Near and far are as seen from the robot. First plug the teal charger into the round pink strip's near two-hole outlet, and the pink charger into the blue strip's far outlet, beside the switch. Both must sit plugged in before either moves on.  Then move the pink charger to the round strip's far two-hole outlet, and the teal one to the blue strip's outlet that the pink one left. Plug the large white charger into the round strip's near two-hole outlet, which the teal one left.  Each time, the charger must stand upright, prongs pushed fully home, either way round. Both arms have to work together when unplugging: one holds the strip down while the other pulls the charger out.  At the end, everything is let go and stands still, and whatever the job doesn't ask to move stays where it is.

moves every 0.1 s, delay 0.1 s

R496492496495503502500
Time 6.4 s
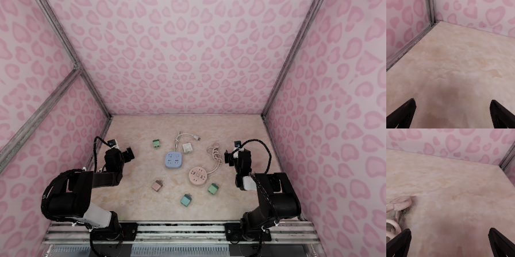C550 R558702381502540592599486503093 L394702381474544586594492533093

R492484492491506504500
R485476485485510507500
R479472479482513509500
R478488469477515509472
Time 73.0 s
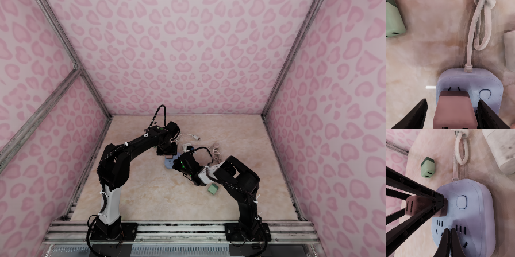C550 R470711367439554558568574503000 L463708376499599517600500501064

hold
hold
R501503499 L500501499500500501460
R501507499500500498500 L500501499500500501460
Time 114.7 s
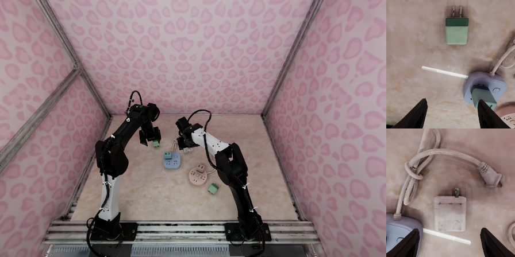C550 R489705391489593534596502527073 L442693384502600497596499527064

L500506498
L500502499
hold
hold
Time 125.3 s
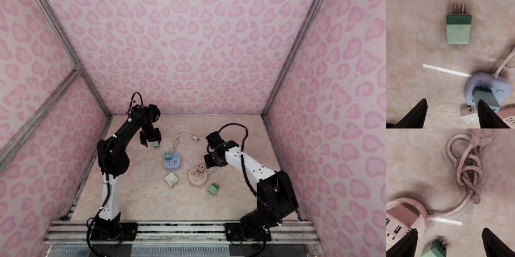C550 R527699359495596529598498521077 L441694383501600495596500527064

R501497506505503503500
R503500504504503503500
R504501503503503503500
R504500505504504503500
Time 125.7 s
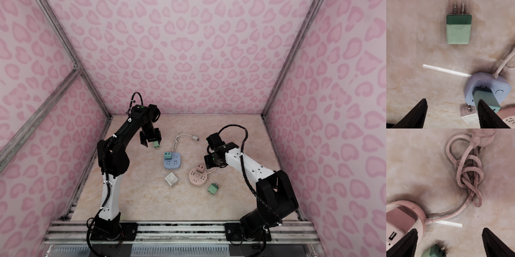C550 R527701359495595530598499521077 L441694383501600495596500527064

R502499505504503503500
R502499505503503502500
R502496505503503502500
R502495504503503502500
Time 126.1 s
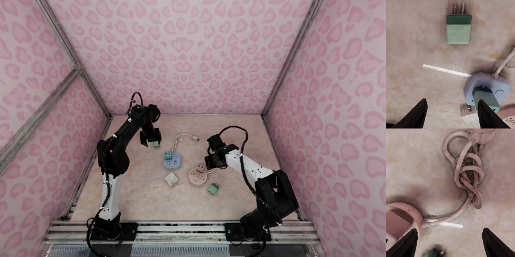C550 R528703360494595532598499520077 L441694383501600495596500527064

R502495503502503502500
R502495502502503502500
R502494502502503502500
R502494502502503502500
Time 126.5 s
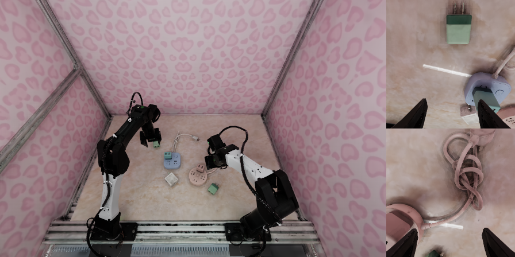C550 R528703360494594532598499520077 L441694383501600495596500527064

R502494502501502502500
R501494501
R500495501
R499495500
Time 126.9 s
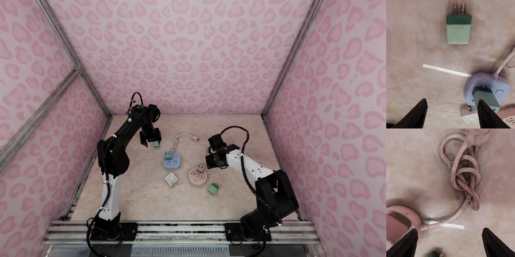C550 R529703360495594533598500517077 L441694383501600495596500527064

R499495500
R499496500
R499498500
hold
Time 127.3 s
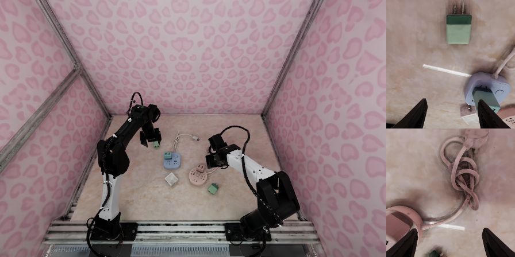C550 R529702360494594534598500517077 L441694383501600495596500527064

hold
L506490491
L512480481
L516478473500504501500
L520480466500509502500
L517488469499515503513
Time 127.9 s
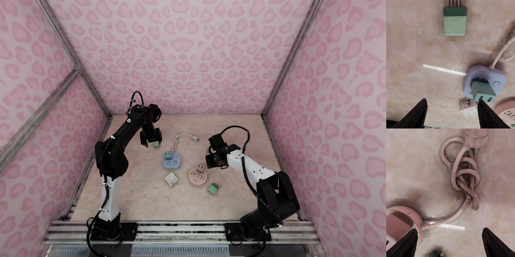C550 R528702360494594534598500517077 L445689378501600496597500523064

L511496477499520504513
L507502484499524504507
L506504486499526505500
L507502487500528504500
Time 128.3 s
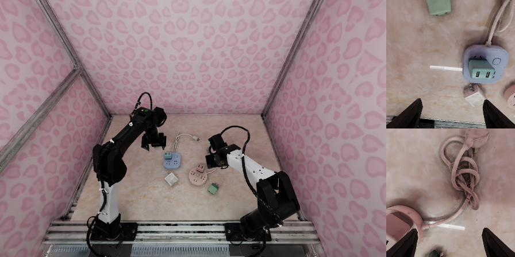C550 R529702360494594533598500517077 L449688370496600495600504503077

L510500487501529504500
L510499487501529504500
L509500488501529504500
L509501488500529504500
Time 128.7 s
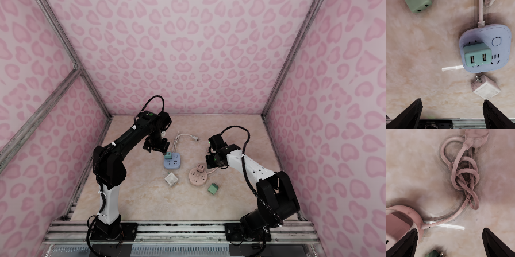C550 R529702360494594533598500517077 L452688366492600496597507478077

L509502488500529504500
L509503488500529504500
L510503487500529504500
L510503488500529504500
